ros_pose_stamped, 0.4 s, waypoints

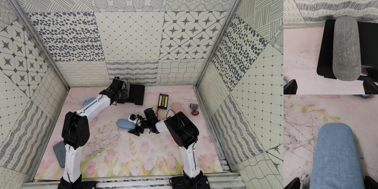R 355 14 20, 18 84 -51, 97 -22 -2, 87. L 554 101 149, 72 0 -70, -2 -100 -3, 90. Camera -79 -31 898, 63 -3 -77, -4 -100 1
right_pose: {position: {x: 0.3550, y: 0.0143, z: 0.0204}, orientation: {x: -0.682, y: -0.538, z: -0.384, w: 0.315}}
right_gripper: {position: 0.0871}
left_pose: {position: {x: 0.5545, y: 0.1013, z: 0.1491}, orientation: {x: -0.921, y: 0.015, z: -0.389, w: 0.007}}
left_gripper: {position: 0.0905}

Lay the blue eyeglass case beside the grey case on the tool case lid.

right_pose: {position: {x: 0.3585, y: 0.0145, z: 0.0182}, orientation: {x: -0.684, y: -0.536, z: -0.386, w: 0.310}}
right_gripper: {position: 0.0860}
left_pose: {position: {x: 0.4247, y: 0.2139, z: 0.1436}, orientation: {x: -0.930, y: -0.099, z: -0.353, w: 0.041}}
left_gripper: {position: 0.0910}
